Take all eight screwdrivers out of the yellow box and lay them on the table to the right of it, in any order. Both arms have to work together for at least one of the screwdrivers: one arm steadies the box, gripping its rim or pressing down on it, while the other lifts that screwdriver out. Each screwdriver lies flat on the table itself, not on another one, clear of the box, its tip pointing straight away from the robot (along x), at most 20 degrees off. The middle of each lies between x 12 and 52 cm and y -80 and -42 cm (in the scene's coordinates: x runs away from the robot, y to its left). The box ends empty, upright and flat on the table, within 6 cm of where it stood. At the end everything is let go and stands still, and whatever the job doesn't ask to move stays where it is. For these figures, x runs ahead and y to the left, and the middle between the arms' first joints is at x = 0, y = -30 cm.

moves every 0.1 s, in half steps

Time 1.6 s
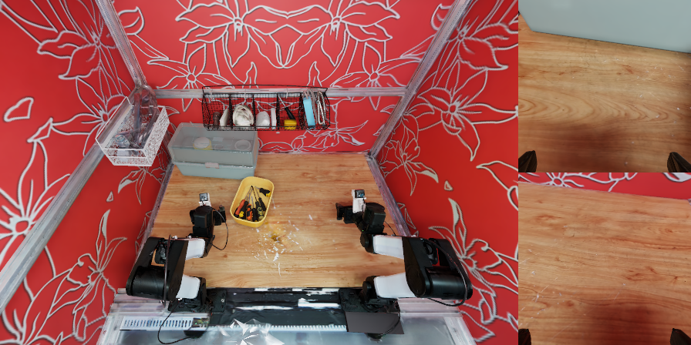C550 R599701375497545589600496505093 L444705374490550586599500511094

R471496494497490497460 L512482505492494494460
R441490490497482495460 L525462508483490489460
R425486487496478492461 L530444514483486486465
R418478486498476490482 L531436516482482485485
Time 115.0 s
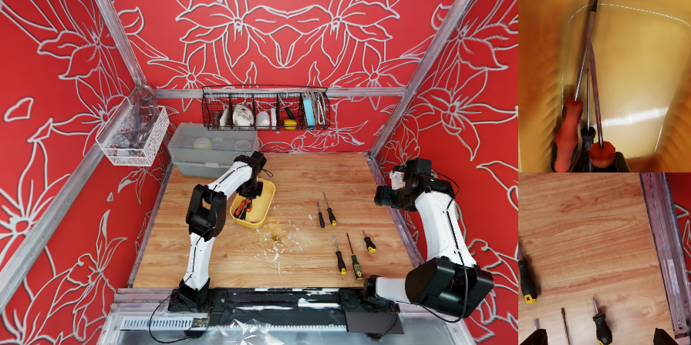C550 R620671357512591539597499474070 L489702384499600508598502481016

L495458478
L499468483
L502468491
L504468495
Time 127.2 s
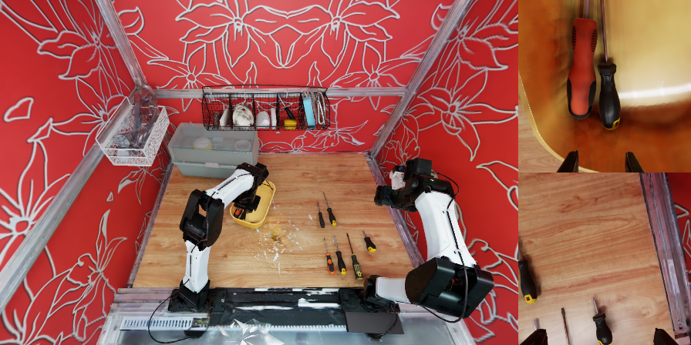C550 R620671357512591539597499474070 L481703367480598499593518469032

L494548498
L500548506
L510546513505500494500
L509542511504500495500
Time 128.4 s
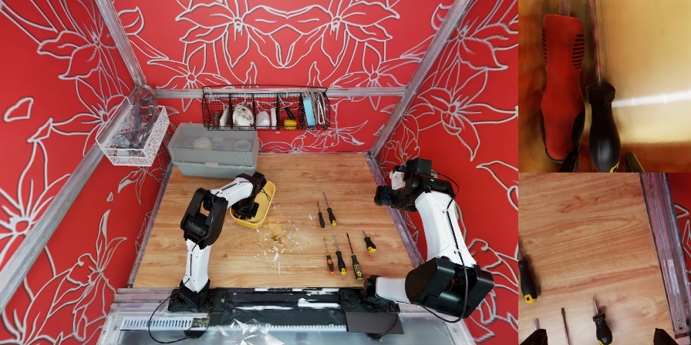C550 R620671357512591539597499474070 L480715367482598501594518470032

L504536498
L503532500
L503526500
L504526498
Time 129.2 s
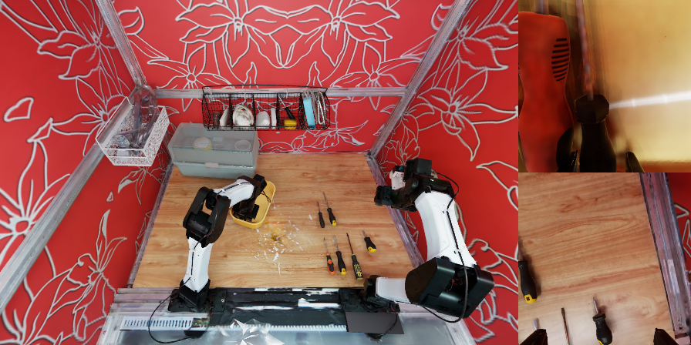C550 R620671357512591539597499474070 L480719367481598499594518470032

L503504500
hold
hold
L501500498501500498468
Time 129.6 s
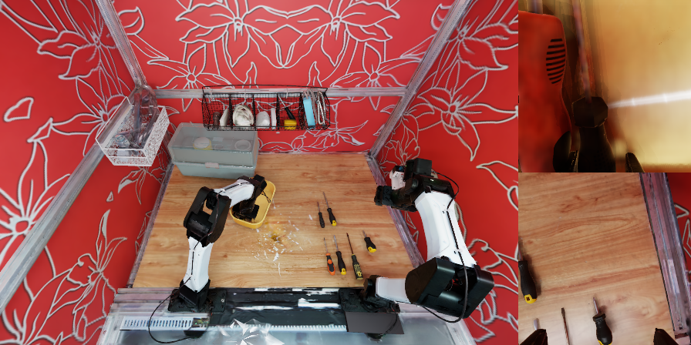C550 R620671357512591539597499474070 L480719367481598499594518470028

L501500498501500498468
L501500498500500500478
L500498497500500500478
L500498497500500500478
L500482497
L500466497
L501436498
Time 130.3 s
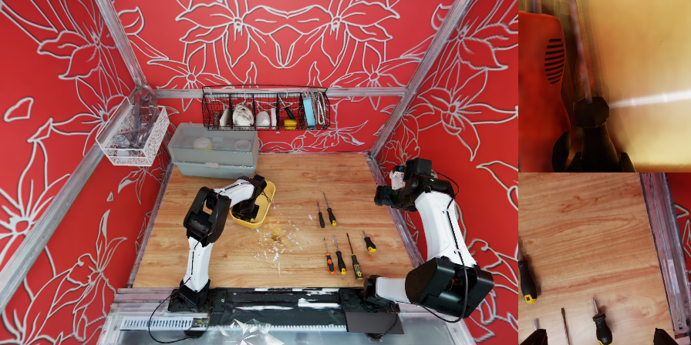C550 R620671357512591539597499474070 L480719367481598498594518470023

L500406500
L503366505
L503338505
L500370500
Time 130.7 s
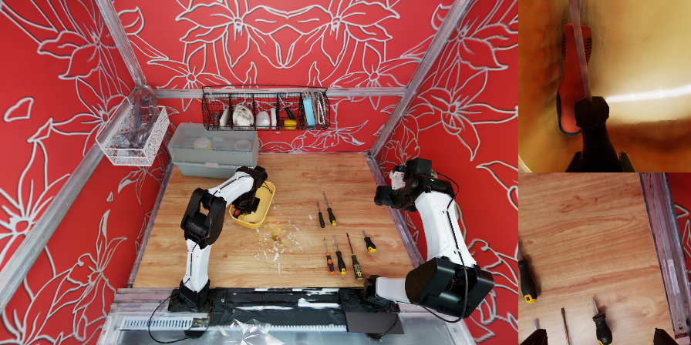C550 R620671357512591539597499474070 L481704369482598500594517470023

L495416491
L490460484
L493476489
L500476497
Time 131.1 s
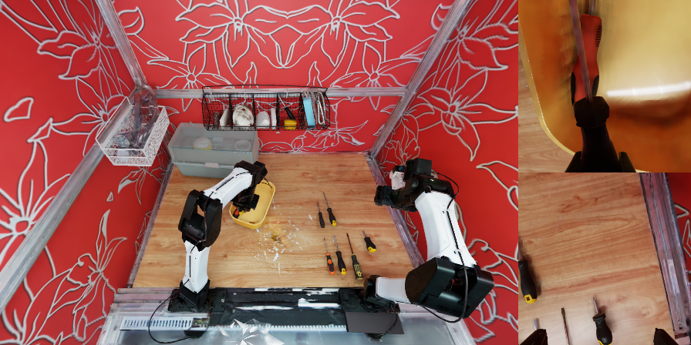C550 R620671357512591539597499474070 L480699367481598498594517470023

L502476501
L502478504
L502480507
L502486504
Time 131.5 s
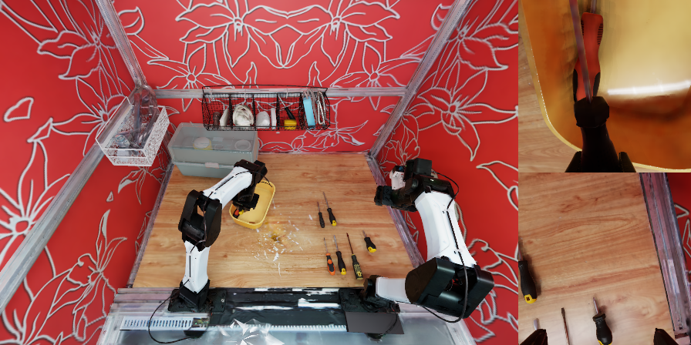C550 R620671357512591539597499474070 L480698367481598498594517470023

L502488504
L500492503
L500496503
hold
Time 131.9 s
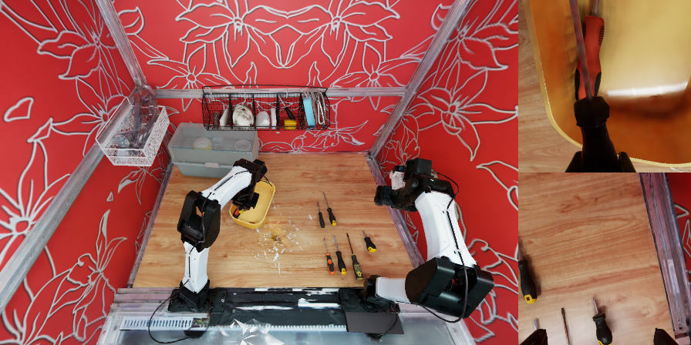C550 R620671357512591539597499474070 L480696367482598499594517470023

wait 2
L528502500500498494490
L559500498498496490490
L569502495497494487490
L583516489493492486490
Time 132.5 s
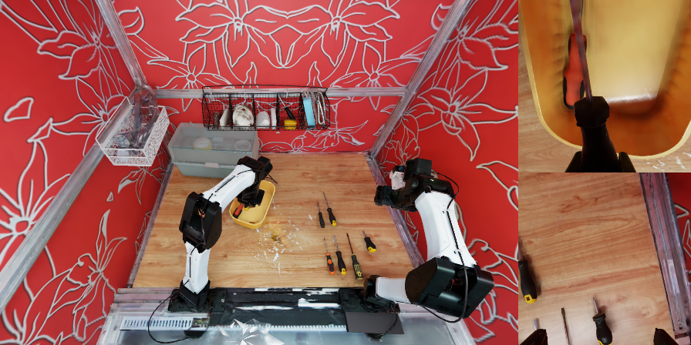C550 R620671357512591539597499474070 L488692368487599504595513470023

L585532483488490487490
L584538484486488488490
L589534484488488487490
L592530483488486487490
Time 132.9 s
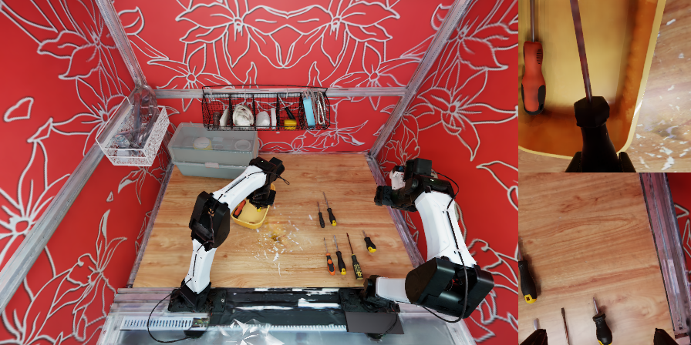C550 R620671357512591539597499474070 L499693367493600502596507472023

L587530487488486487490
L588532485486488486490
L589534484486488486490
L587534484486488488490
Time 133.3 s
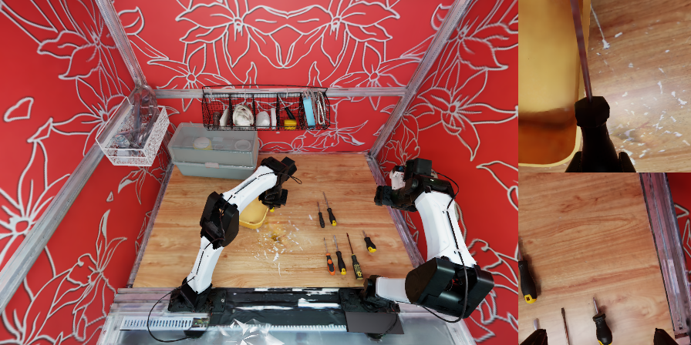C550 R620671357512591539597499474070 L514692366502600501597498476023

L589534484488488487490
L592534483488488487490
L587536484486488488490
L588538485486488488490
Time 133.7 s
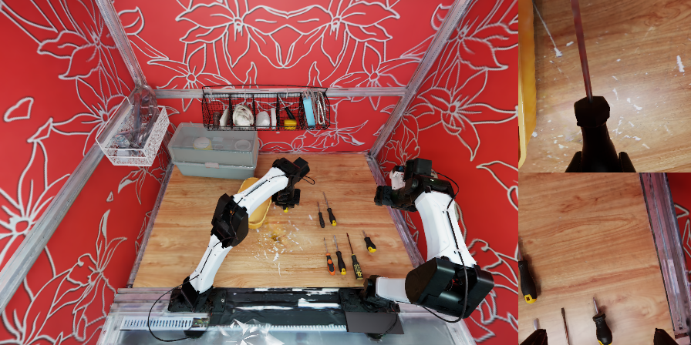C550 R620671357512591539597499474070 L529692365511599502597490480023

L589542484486488488490
L585544483485490490490
L585554483486490488490
L585562483487490484490
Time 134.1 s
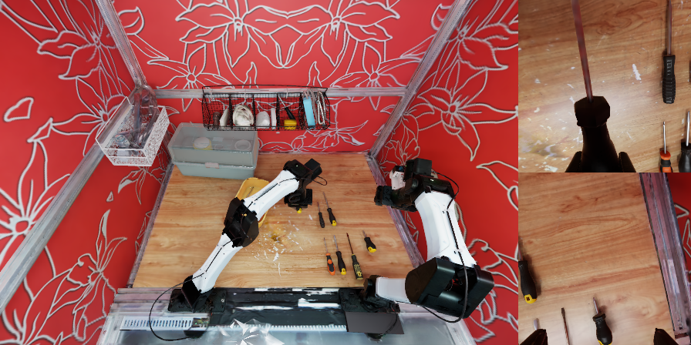C550 R620671357512591539597499474070 L542694364518598501597482484023

L579568483489490485490
L579582490489490485490
L578600495488490487490
L569606498488490487490
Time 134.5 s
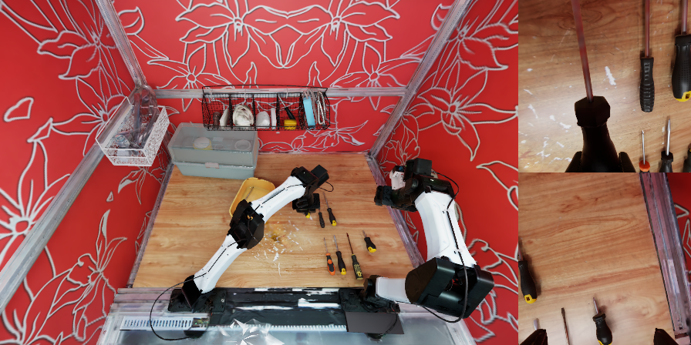C550 R620671357512591539597499474070 L550699362524597499596476487023

L558610499491492489490
L547612497492494491490
L533604499492496494490
L524596497493498496490
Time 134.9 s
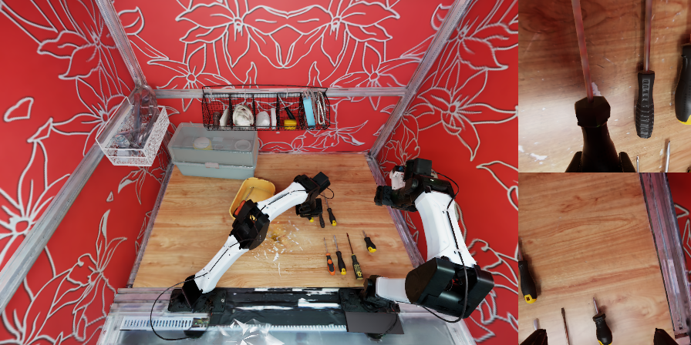C550 R620671357512591539597499474070 L556709362528596499596472491023

L518580497494500498490
L514570496494500498490
L512566495493500499490
L509564492492500501490
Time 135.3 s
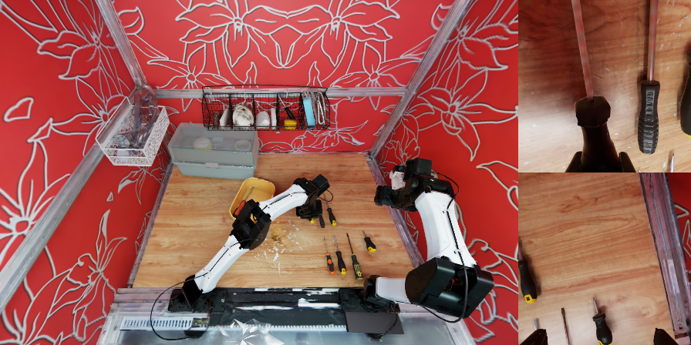C550 R620671357512591539597499474070 L557713363529596500595471491023

L508558491492500501517
L505558491493500502517
L503558490492500504515
L502558488492500504500
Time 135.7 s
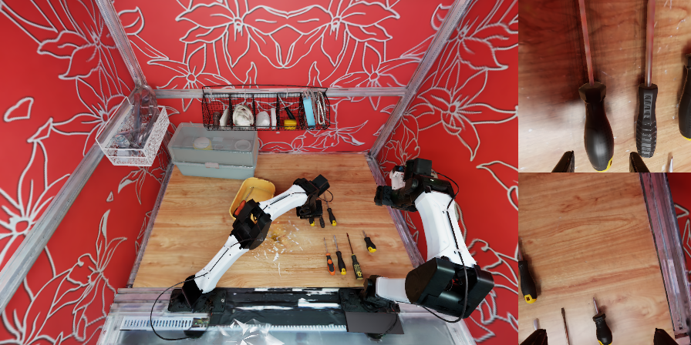C550 R620671357512591539597499474070 L558714363530595500595470491038

L502554488492500504500
L500552487492500504500
R470506501502502501466 L496510489493500502500
R442514501503504503466 L494460495
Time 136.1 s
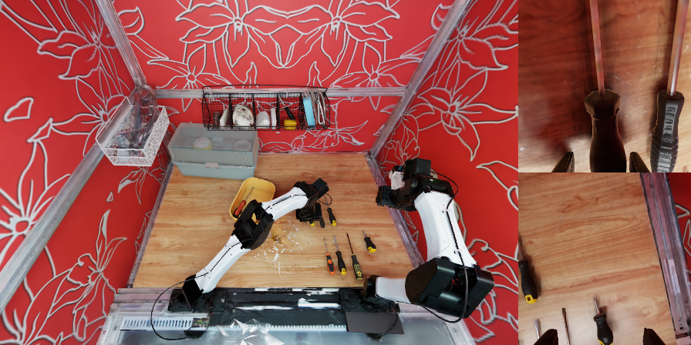C550 R618671357511591539597499475047 L557719362529596497595471492038

R429518500503506503481 L493438496
R425518499506512502500 L477414502500502503500
R429514503507518501500 L462404508502504504500
R429516503507520501500 L448400509504506508500
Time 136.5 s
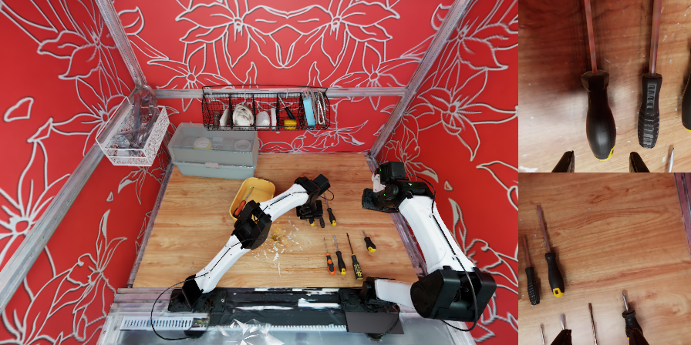C550 R603674357510591540597500476037 L556712361528596495596472492038

R431516505507522501500 L428410518507510511500
R431516505509524502500 L412412528511512512500
R434516504509524502500 L402416533514514514500
R432520506507524501500 L397422536517514517491
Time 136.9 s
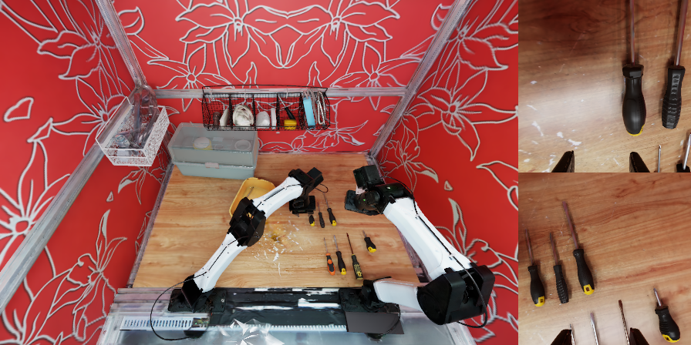C550 R589677357510590542596502472037 L546706365521598495597478488037

R432522506507526501500 L395432535518516515491
R431528507506524500500 L394444533517518517495
R431528507506524500500 L394448536517518517500
R433528509507526498500 L399448543520518517500
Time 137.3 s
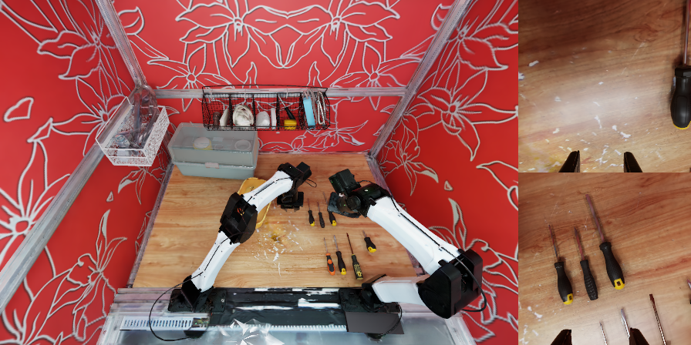C550 R576680357511590542594504467037 L532704369513599497597487481030

R434524510507524498500 L398448540520518517500
R432518513508524499500 L398448537520518517500
R428510518512524502500 L397448539520520517500
R425506518514522502500 L400448541521520515500
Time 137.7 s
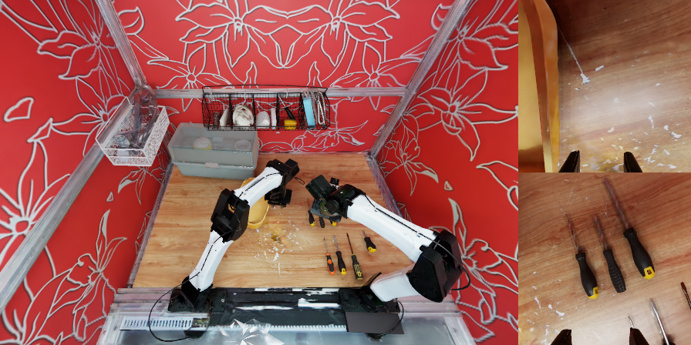C550 R564685357514590541592503462037 L519703373505600499597495475030

R423508517513522500500 L400448544523520516500
R425510515513522500500 L400448544523520516500
R427510515511522499500 L403448544523518516500
R429512510511520499500 L403452544523518516500
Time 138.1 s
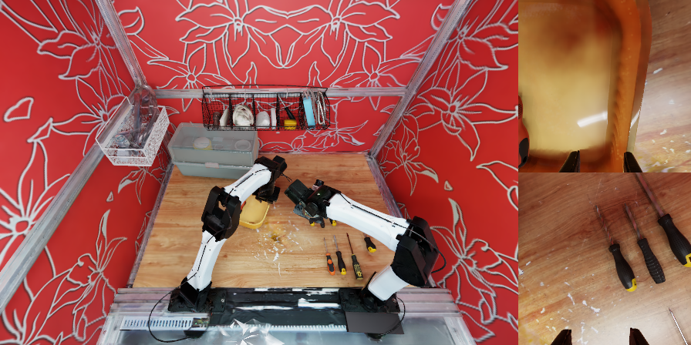C550 R548688359515589544590507456037 L504702379496600504595505468030

R429512510510520498500 L400454544521518518500
R431514507508518496500 L402454543521520518500
R430516506508518496500 L407470542520518517500
R431518505507518495500 L413484539520518517500
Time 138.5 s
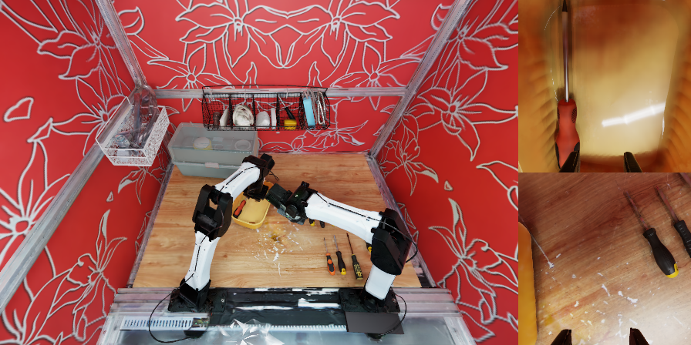C550 R533691360515588546587510452037 L490703383489599508591514462030

R434518504507518495500 L422494537521516515500
R434518504508518494500 L447484532519514511500
R436518501506518492500 L471466528519510505500
R442518501506516492500 L487452525519508503500
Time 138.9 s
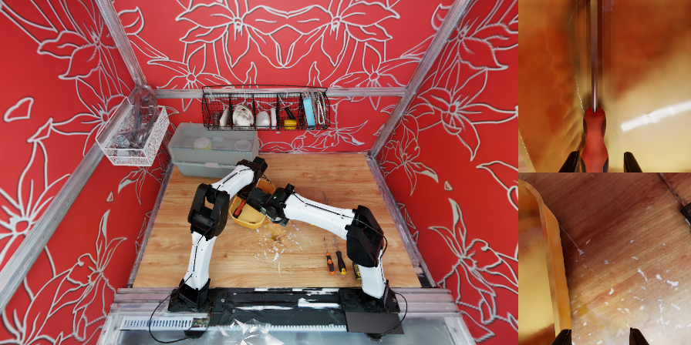C550 R518693361515587547584514447037 L483708386484598511589519457030

R467514499505514491500 L489452519516504500500
R480514499505512488500 L488452514513502500500
R487512500505510488500 L488452511513502500500
R480512502505508488500 L488458508510502501500
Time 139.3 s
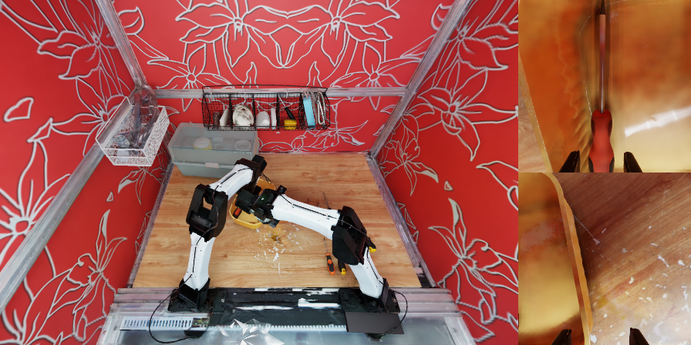C550 R511695361516587547581515444037 L483704387485598516588520457030

R483514499505508488500 L491472505507502501500
R488512498505506488500 L493492502
R497512497503506487500 L496506499
R500512500503506487500 L497508497
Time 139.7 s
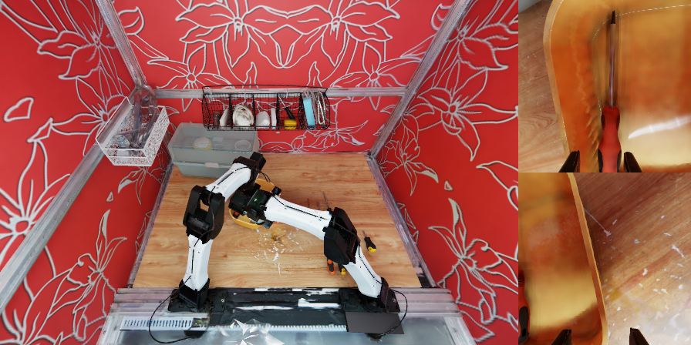C550 R506696361517586547580516442037 L482701388485597519588522457030

R499512502503506487500 L500508497
R500512500503504487500 L500508497
R501512498503504487500 L500508497
R505510497503502487500 L500508497
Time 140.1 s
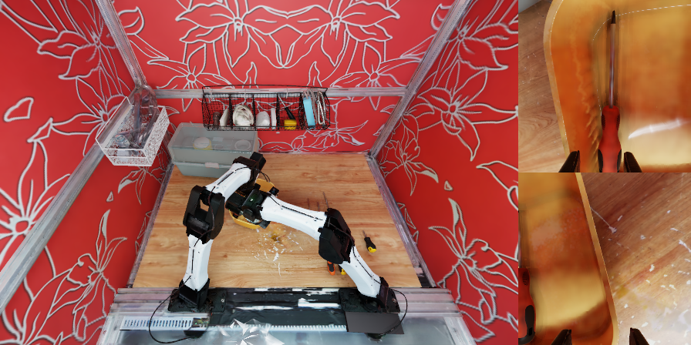C550 R504696361517586547579517441037 L482701388485597519588522457030

R510510498503502487500 L500508497
R514510499503502487500 L500508497
R516510500503502487500 L500508497
R513510500503500487500 L500508497
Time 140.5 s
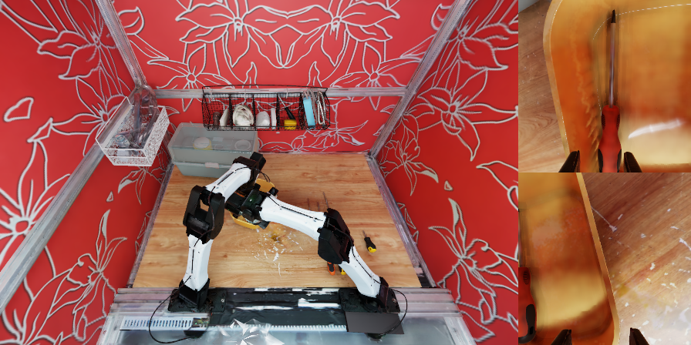C550 R504696361518586547579517440037 L482701388485597519588522457030

R513510500503500487500 L500508497
R511510499502500488500 L501506498
R508506499502500491500 L500506500
R504500501 L500506500
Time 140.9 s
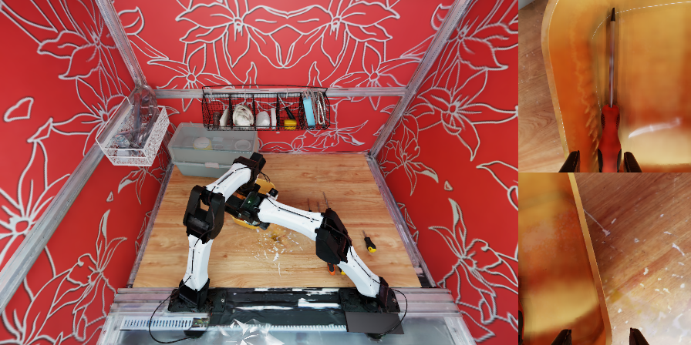C550 R505698361522585548579513441037 L482701388485597518588522457030

R502496501 L500504500
R499496502
hold
hold
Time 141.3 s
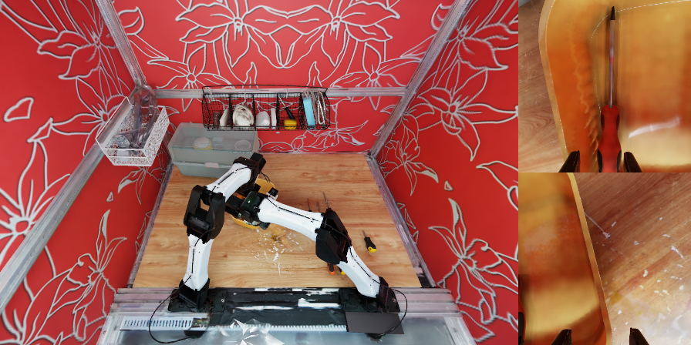C550 R506697361523584549579513441037 L482702388485597518587522457030

hold
hold
R498526493499504502500 L499522504502496507500
R496548489499508502500 L494544508503494513500
R496562489499508502500 L494560508503496513500
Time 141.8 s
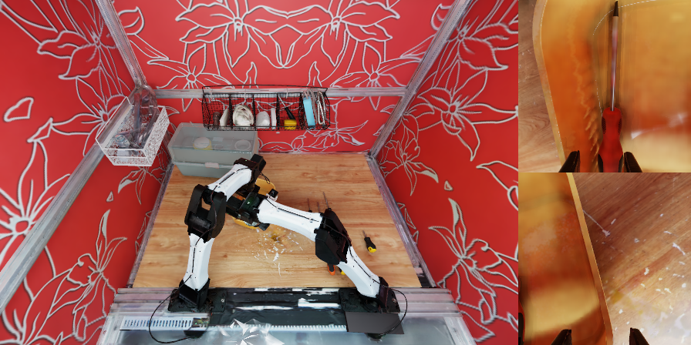C550 R505699360523584548578513439037 L481705388482597517587524457030

R498566493498506499500 L496562507504496508500
R500548497 L501538511507498504500
R499536502 L506524515510498501500
R500528500 L509518518511498499500
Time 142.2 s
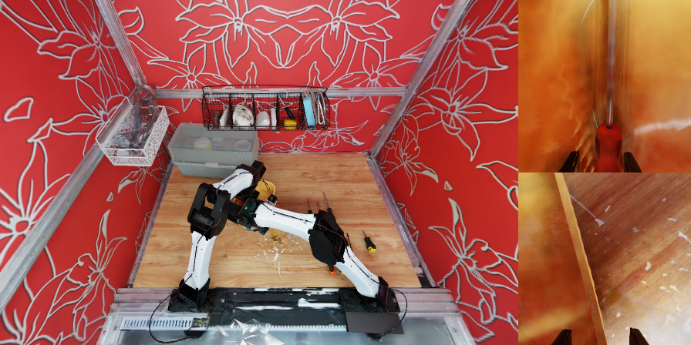C550 R505706360525584548577513438037 L480713387479597515587526458030

R501526498 L507518514508498499500
R501524498 L507520511507498501500
R501520498 L506518508507498501500
R501518498 L505516507507498501500
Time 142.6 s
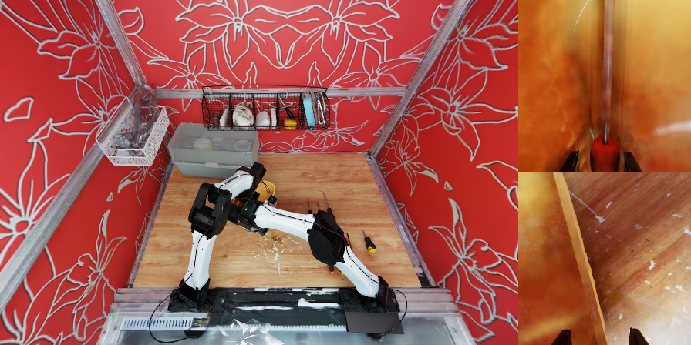C550 R505708360524584548577514438037 L480716388479596516587526458030

R504518498 L505516507507498501500
R505516497 L505516509
R505514497 L505512509
R505514497498500499463 L504506508
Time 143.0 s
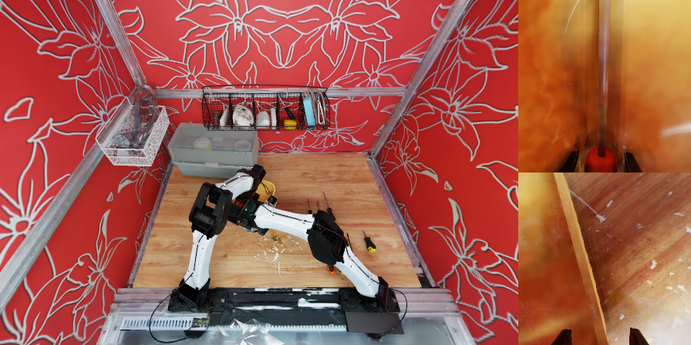C550 R504708360524584548577514438027 L480719388479596517587526458030

R505514497498500499463 L505502507
R505510497498500499484 L505500507
R505510494497498497491 L506502505
R505510494496498499491 L506502505
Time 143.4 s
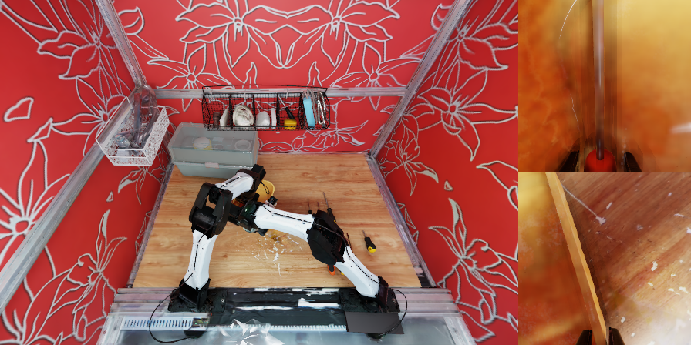C550 R505709361524584549576515437010 L480719388479596518587527459030

R505510494496498499491 L505502504
R504508493494498498491 L505502504
R504506493494498498491 L505502504
R504506493494498498491 L505502504
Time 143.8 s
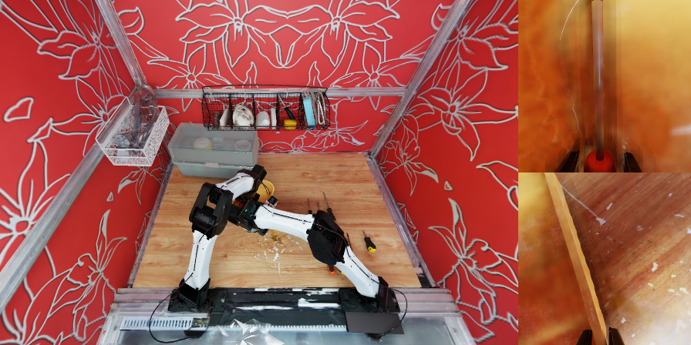C550 R505709361524583550576516437010 L480719388478596518587528459030

R504506493494498498491 L505502504
R504506493494498498491 L505502504
R504506493494498498491 L505502504
R504506493494498498491 L504502501
R504506493494498498491 L504502501
R504506493494498498491 L504502501
R504506493494498498491 L504502501
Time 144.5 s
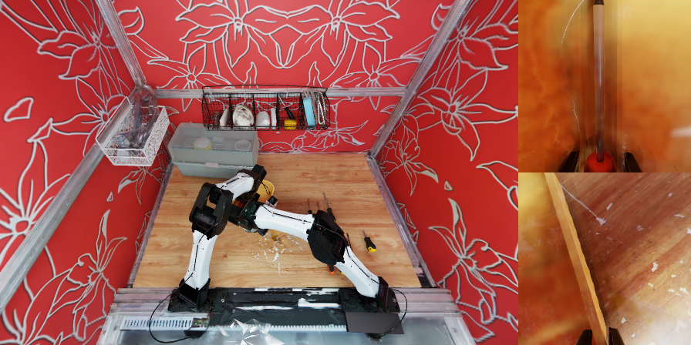C550 R505709361524583550576516437010 L480719388478596519587528460030

R504506493494498498491 L504502501498500499470
R504506493494498498491 L504502501498500499470
R505506494 L501502498498502499479
R504504495 L503502497498502499479
R505504494 L503502497498502499479
R505504494 L504482498
R505504494 L504464498
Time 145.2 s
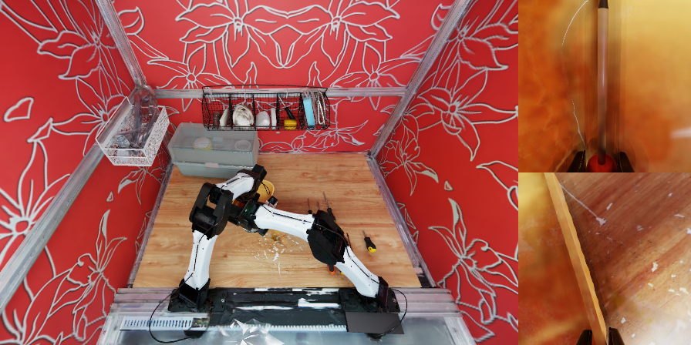C550 R505709361524583550576516437010 L480719389478596520587528460021

R504504493 L507434498
R505504494 L508406499
R504504495 L507370501
R502506494 L507344501
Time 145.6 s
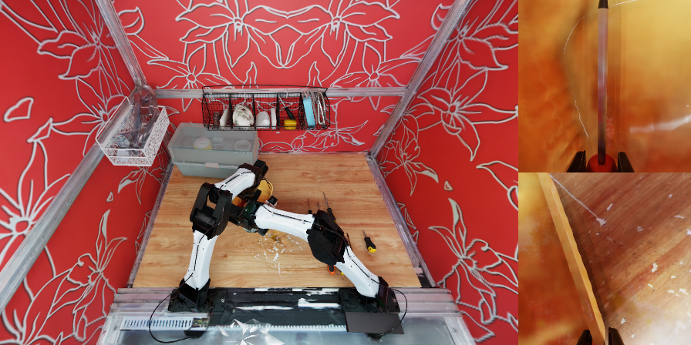C550 R505709361524583550576515437009 L482710389479596517587527458021

R504506493 L501370498
R502504494 L495406496
R501504493 L490440494
R501504493 L490448494
